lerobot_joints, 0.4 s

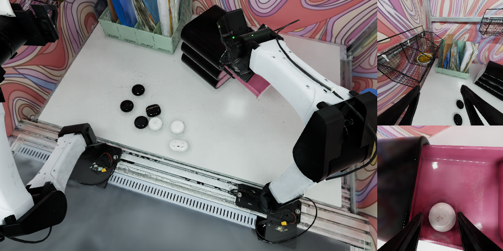R joints 37 101 84 -48 24 57, 375 -106 160, 56 -8 -82, -38 -91 -17, 59. L joints 26 35 68 -50 11 3, 198 362 387, 93 23 -27, 24 -97 0, 72. Camera -96 -66 696, 38 10 -92, 28 -96 0
{"right_j1.pos": 37.4, "right_j2.pos": 100.8, "right_j3.pos": 84.3, "right_j4.pos": -48.3, "right_j5.pos": 23.8, "right_j6.pos": 57.0, "right_grip.pos": 62, "left_j1.pos": 26.0, "left_j2.pos": 35.1, "left_j3.pos": 68.4, "left_j4.pos": -49.7, "left_j5.pos": 11.4, "left_j6.pos": 3.2, "left_grip.pos": 75}

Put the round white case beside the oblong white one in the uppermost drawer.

{"right_j1.pos": 38.1, "right_j2.pos": 98.6, "right_j3.pos": 91.4, "right_j4.pos": -57.6, "right_j5.pos": 23.9, "right_j6.pos": 56.1, "right_grip.pos": 62, "left_j1.pos": 26.0, "left_j2.pos": 35.1, "left_j3.pos": 68.4, "left_j4.pos": -49.7, "left_j5.pos": 11.4, "left_j6.pos": 3.2, "left_grip.pos": 75}
